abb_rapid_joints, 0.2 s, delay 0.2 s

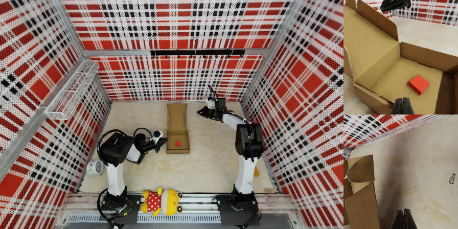R joints 6 122 88 -10 -36 23, 539 -159 114, 53 64 -55, 18 -73 -66, 0. L joints -17 115 30 69 44 10, 346 75 63, 45 -87 -20, -88 -47 3, 0. Camera -108 27 882, 63 1 -77, 0 -100 -1
T_ROB_R: MoveAbsJ [5.5,121.9,88.4,-10.5,-36.5,23.2], vmax, fine, tool0;
T_ROB_R: g_MoveTo 0.0;
T_ROB_L: MoveAbsJ [-16.8,115.2,29.7,69.3,44.4,10.2], vmax, fine, tool0;
T_ROB_L: g_MoveTo 0.0;

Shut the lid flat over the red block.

T_ROB_R: MoveAbsJ [3.8,134.9,93.0,-0.9,-56.6,31.2], vmax, fine, tool0;
T_ROB_L: MoveAbsJ [-16.8,116.6,28.8,64.7,43.4,10.4], vmax, fine, tool0;
